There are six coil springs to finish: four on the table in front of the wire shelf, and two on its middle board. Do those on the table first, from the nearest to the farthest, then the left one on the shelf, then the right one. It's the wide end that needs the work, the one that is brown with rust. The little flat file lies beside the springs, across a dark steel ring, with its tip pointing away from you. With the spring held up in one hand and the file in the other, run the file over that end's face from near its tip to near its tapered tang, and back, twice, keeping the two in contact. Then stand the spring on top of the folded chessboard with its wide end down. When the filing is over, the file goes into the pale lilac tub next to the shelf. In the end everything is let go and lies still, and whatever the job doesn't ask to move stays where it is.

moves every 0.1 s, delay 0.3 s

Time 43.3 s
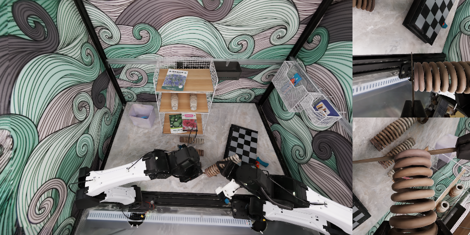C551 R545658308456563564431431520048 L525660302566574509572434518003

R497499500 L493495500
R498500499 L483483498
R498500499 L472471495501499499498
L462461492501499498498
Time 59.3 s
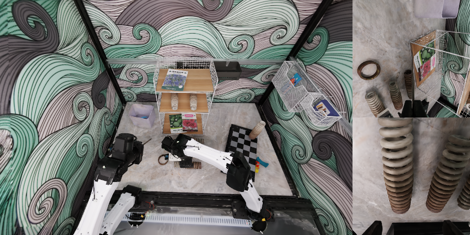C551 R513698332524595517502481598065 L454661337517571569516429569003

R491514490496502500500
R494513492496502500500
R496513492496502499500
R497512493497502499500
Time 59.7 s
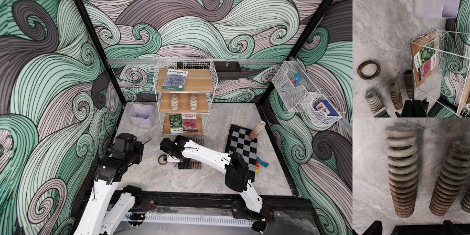C551 R511699330523596517503482598065 L454661337517571569516429569003

R497512493497501499500
R497512493497501499500
R498511493497501499500
R499509494497501499500
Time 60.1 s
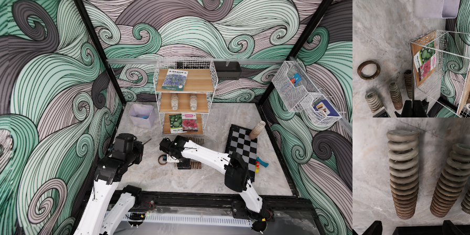C551 R511699330523596517504482598065 L454661337517571569516429569003

R500505496
R501502498
R502501499
R502501500
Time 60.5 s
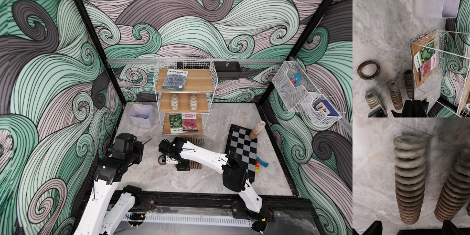C551 R510702329523596514505484599065 L454661337517571569516429569003

R502501500
R502501500
R502500500
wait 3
R504513502
R506523503
R505526505
R499521508502500503500
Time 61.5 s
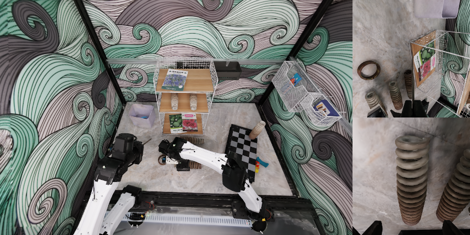C551 R510703328524596513505485599065 L454661337517571569516429569003

R495516510503500504500
R496515510502500503500
R497509509502500503500
R498509509
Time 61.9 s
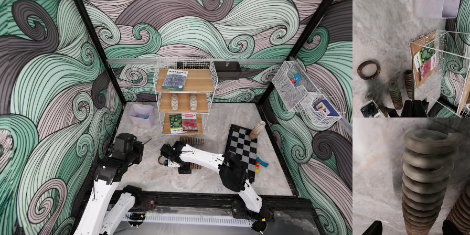C551 R512712327526596512505487599065 L454661337517571569516429569003

R499509508
R499509507
R499509507
R500510507
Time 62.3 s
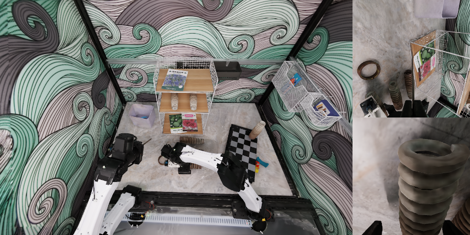C551 R512715328525596512505486599065 L454661337517571569516429569003

R500509507
R500506507
R499504506
R499502506
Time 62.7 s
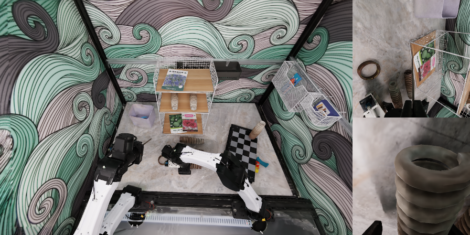C551 R512717328525596513505486599065 L454661337517571569516429569003

R500501505
R500501505
R500501505
R500501504
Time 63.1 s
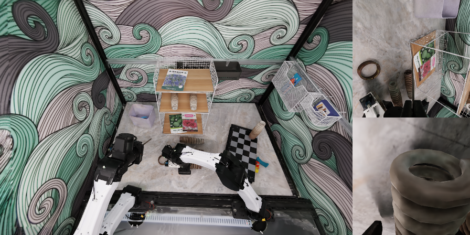C551 R512718329524596513505485599065 L454661337517571569516429569003

R500500503
R499499502
hold
hold
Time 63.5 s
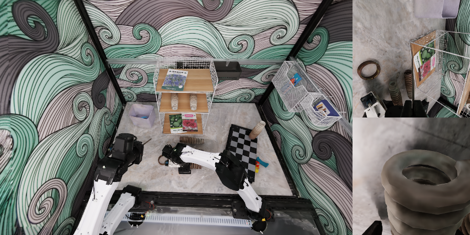C551 R512719329524596513505486599065 L454661337517571569516429569003

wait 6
R499499501500500500460
R499499501500500500460
R500499499500500500475
R500500499499500501476
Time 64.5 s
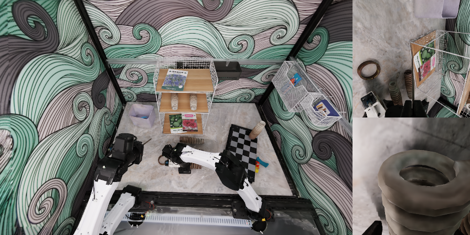C551 R512719330524596514505485599056 L454661337517571569516429569003

R500500499499500501476
R500485500500502504490
R501470502502504507490
R501465503502505508490
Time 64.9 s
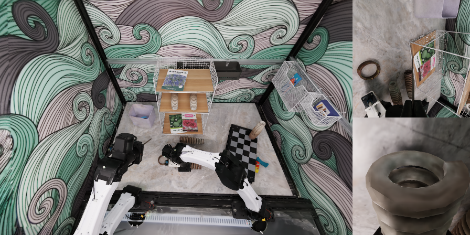C551 R512719330524596514505485599047 L454661337517571569516429569003

R504454506505509514490
R506444508508512519490
R509439509511514524490
R507440511513515526490
R505445512513515528490
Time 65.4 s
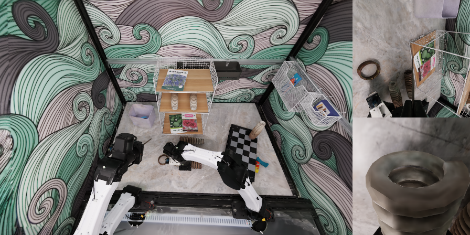C551 R513716331520597512510486598047 L454661337517571569516429569003

R503450513513515528490
R502450513513515529490
R501447515515515530490
R500443515516515532490
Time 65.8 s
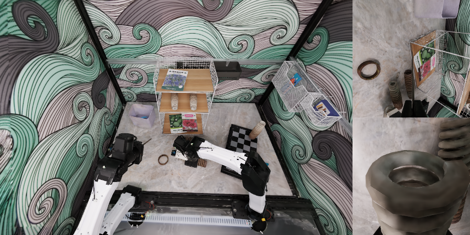C551 R519703333504598518527482595047 L454661337517571569516429569003

R499440516517514533490
R499438517517514533490 L515501499503506497498
R498437519518514533490 L529501498507513494498
R498436520518514534490 L540502498511517491498
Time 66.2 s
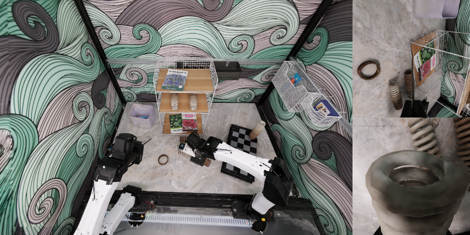C551 R525693334488596527544481588047 L454661337517571569516429569003

R498436520518514534490 L544503499512517489498
R498434520519514535490 L547499501513518488498
R498431520520514536490 L548496503513518487498
R498429520521513537490 L548493502514518486498
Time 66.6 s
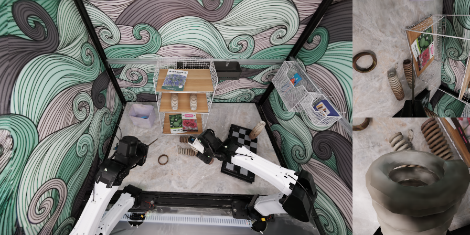C551 R530683336474588539560483578047 L462662336529566570523425562003

R499426520522513537490 L550492501514518486498
R494434519520509531490 L536490501511513488498
R495432518521509531490 L536489501511512488498
R497429518522509532490 L539488500512514487498
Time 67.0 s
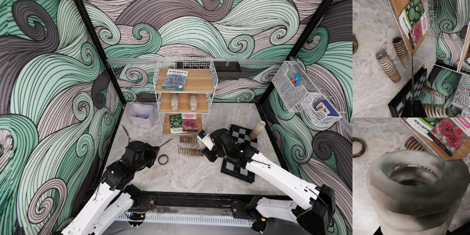C551 R535674338463578551573491567047 L476664335548555568527417548003

R497435516520507529490 L533493499510511490498
R500427517522508531490 L536493496510513490498
R500421517525509534490 L540492494512514488498
R498428515523507530490 L531493495510512490498
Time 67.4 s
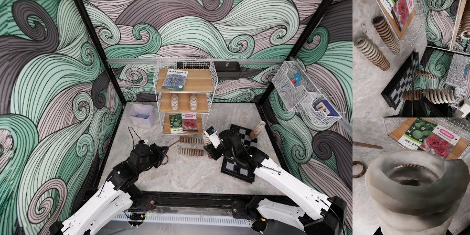C551 R538668341458568560581499559047 L487663334563544564525410537003

R495433512521504525490 L520493498508508493498
R496429513522505526490 L519489495510508492498
R499426513523506528490 L524492491511511491498
R503423513525507529490 L527498487511512491498
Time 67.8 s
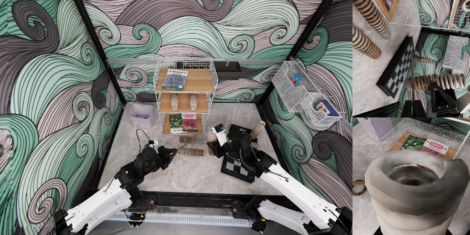C551 R541661343455557568586508551047 L497664331574535558523407527003

R500426511524505525490 L519497491508509493498
R497431508522502521490 L517490494508507493498
R495437507521501518490 L516486496508507493498
R495440506520500517490 L516489495507507494498
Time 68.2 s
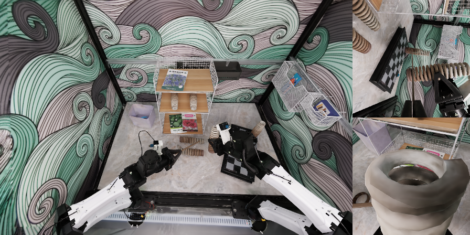C551 R543658345454550573588514546047 L503665329580528554520404520003

R495440506520500516490 L515493495506506495498
R495441505520500516490 L513495494506506496498
R494444505519500515490 L511495494506506496498
R494451506517500513490 L510494495505505496498
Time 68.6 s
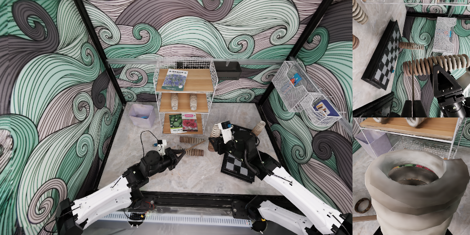C551 R543656345453547575588517544047 L507663328583522551516402515003

R493462507514500510490 L510493495505505496498
R494471508511500507490 L509495495505505497498
R495477507509500506490 L506496496504504497498
R496481506508500505490 L504496496504503497498
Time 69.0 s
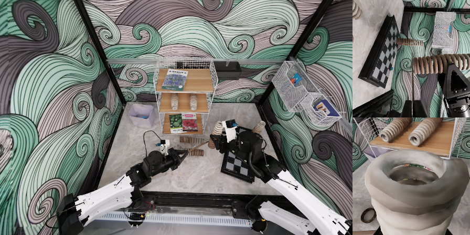C551 R543648345451537579587519545047 L511663328585519548515402513003

R497485505506500504490 L502498496503503498498
R498490503504500502490 L502500496503503499498
R499495502 L501501497502502499498
L501501497502502499498
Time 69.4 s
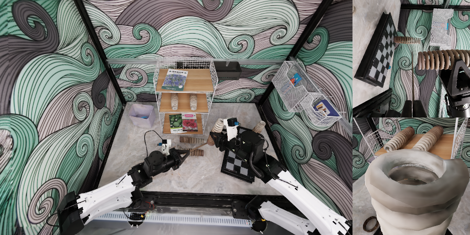C551 R542644346449530581586520547047 L512662327586517547514402511003

L501500497
L501499498
L501498498
hold
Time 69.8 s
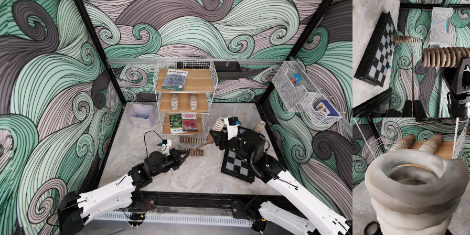C551 R542641347449527582586521547047 L512662327587517547514401510003

hold
hold
hold
L501494501
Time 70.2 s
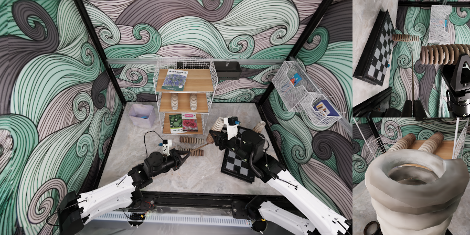C551 R542642347449527581586521547047 L513662326588515546513401508003

L503487501
L504481502
L504475503
L502481503
L501492503
R500503500 L500495502
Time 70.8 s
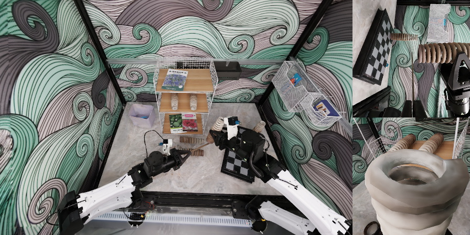C551 R542641347449527582586521547047 L513659326588514545512401508003

R500504500 L500495502
R500503500 L501495502
R500503500 L501495502
R500503499 L500495502
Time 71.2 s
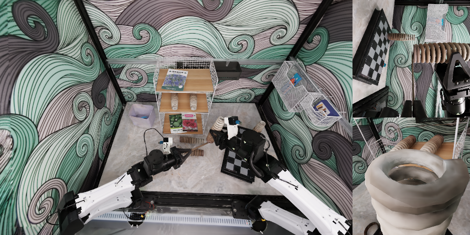C551 R542641347449526582586521547047 L514657326588515545512401508003

R500503499 L500496502
R500503499 L500497501
R500503499 L500497501
R500503499 L500497501
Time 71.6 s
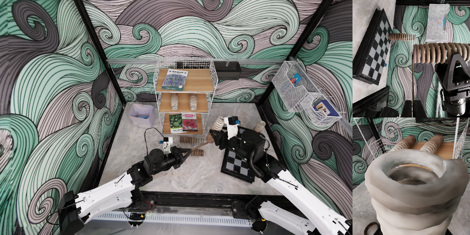C551 R542641347449527582586521547047 L514656327588516545514401509003

R500503499 L500497501
R500503499 L500497501
R500503499 L500497501
R500503499 L500497501
R500503500 L500497501
R500503500 L500497500
R500503500 L500498500
R500503500 L500497500
R501503500 L500498501
R500502500 L500498501
R500503500 L500498501
R501502500 L500498500
R501503500 L500498500
R500502500 L500498500
R501502500 L500497501
R501502500 L501496501
R501502500 L511496507
R500502500 L521497513
R500502500 L532499519500500500498
L536500521500500500498
L530498516
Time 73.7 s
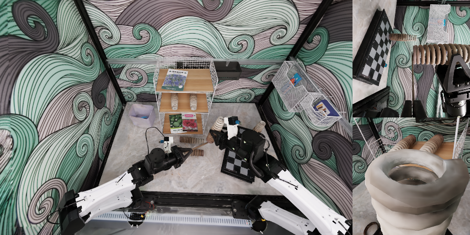C551 R542641347449527582586520547047 L516656328587517545515402509003

R500498500 L530499516500500499498
R499497500 L531500517
R499497500 L528499515
R499498500 L523498512
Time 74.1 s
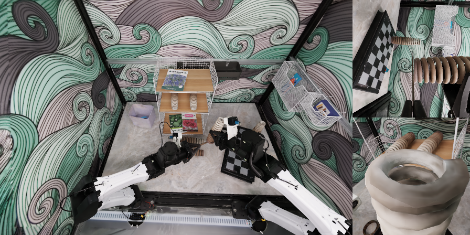C551 R542642347449528581586520547047 L526659335586521546518402511003

R499498500 L518498509501501498498
R499498500 L511496504
L505495500
R496498497 L489492490
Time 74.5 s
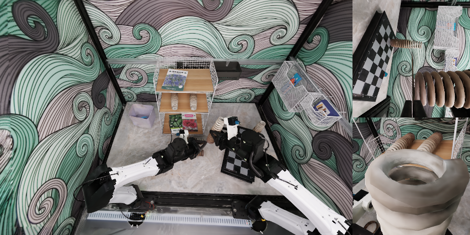C551 R542642347449528582586520547047 L534661340586522546519402512003

R496498497 L476490482501501497498
R496499497 L476491482501502497498
L470491479502502497498
R501502500 L469492478502502497498
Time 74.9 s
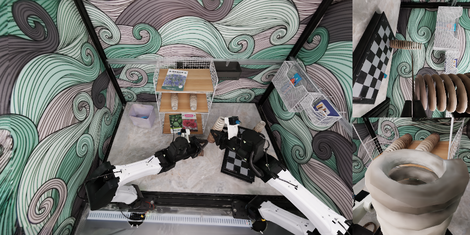C551 R543642348450527582587520546047 L535661340586522547518402512003

R502504501 L472494479501502497498
R503504501 L470494477501502497498
R503504501 L468494476502502497498
R502504501 L472495479502502497498
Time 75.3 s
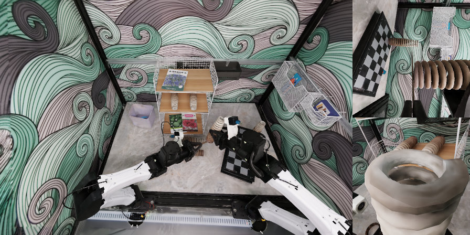C551 R541640347448525581585521548047 L526658335586519547516402510003

R502504501 L477495482501502498498
R502503501 L484496487
R502503501 L503498499
R502503501 L520499509500502499498
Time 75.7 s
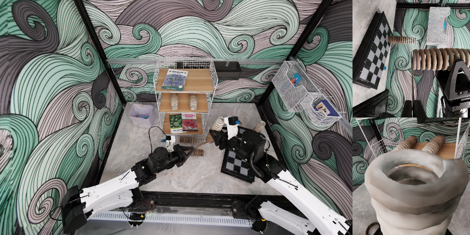C551 R541641347448526581585521548047 L516656329587517547514401509003

R501502501 L534501518500502500498
L539497521
R499495501 L532496516
R498493501502499502490 L529495515502502497498
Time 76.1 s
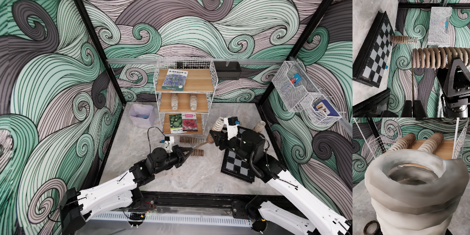C551 R542642347449528581586520547047 L517657329586519547516402511003

R498493501503499502490 L532496517501501498498
R498493501502499502490 L529496515
R498494501502499502490 L524496512501501498498
R498495500 L518495508502502497498
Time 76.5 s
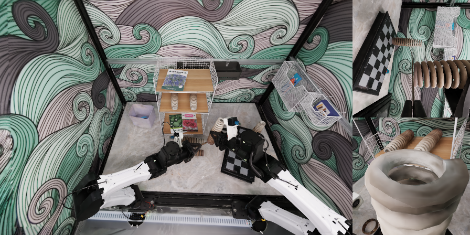C551 R542643347450530581586520546047 L528660336586522546519403512003

R498496500 L512494504502501498498
R499498500 L505494500501501498498
R496498498 L489492490502502497498
R496498498 L476490482502502497498
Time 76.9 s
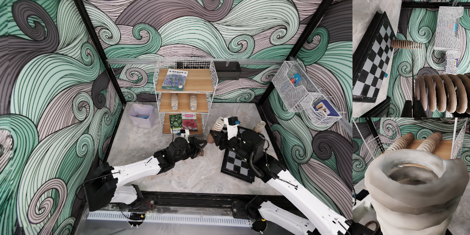C551 R543642348451528582587519546047 L536661341586522547519403512003

R496499498 L477491482502502497498
L472491478502502497498
R502504500 L472494479501502498498
R503506500498502498490 L472496479
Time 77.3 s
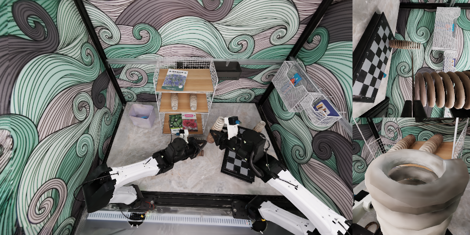C551 R542641347448526581585520548047 L533660339586521547517402511003

R503506500498502498490 L474496480501502498498
R503506500498502498490 L479497483501502498498
R504506500498502498490 L482498485501502498498
R504506500498502498490 L485498487501502498498
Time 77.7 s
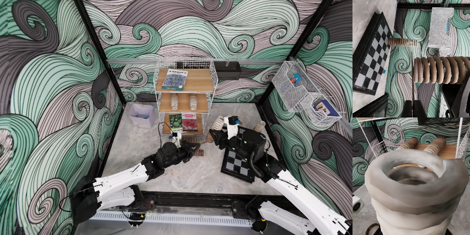C551 R541640347447525581585521549047 L524657334586518547515402510003

R503505500 L488498488501502498498
R502503500 L490497490501502498498
R501502500 L491497491501502498498
L491496491501502498498
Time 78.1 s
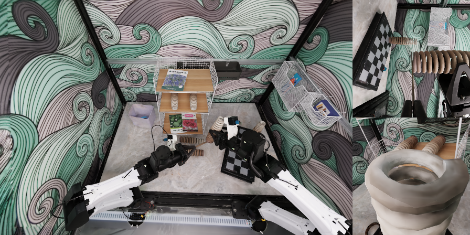C551 R541641347448526581585521548047 L519657330586518547515402510003

L491496491502502497498
L491495491502502497498
L494496493502502497498
L497495495502502497498
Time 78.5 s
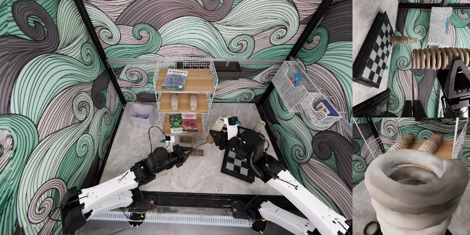C551 R542642347449527582586520547047 L516656328586518547515402510003

L498496496502502497498
L499496496502502497498
L499496496502502497498
L499496496502502497498
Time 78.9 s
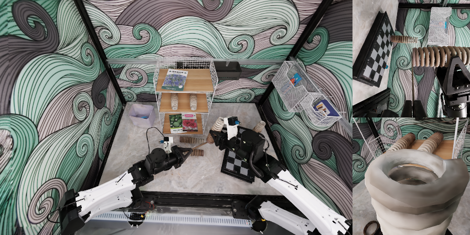C551 R542642347449528581586520547047 L515656327586518547515402510003

R500498500 L499496497502502497498
R500498500 L500495498501502498498
R500498500 L501495499
R500498500 L501495499
R500498500 L501495499
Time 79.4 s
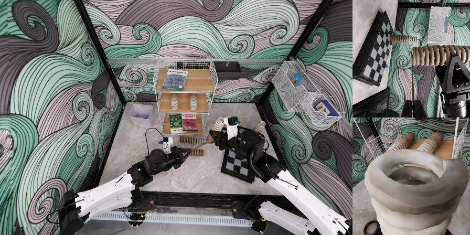C551 R542642347449528581586520547047 L514657327587517547514402510003

R500498500 L501495499
R500498501 L501495499
R500498501 L501495499
R500498501 L501495499
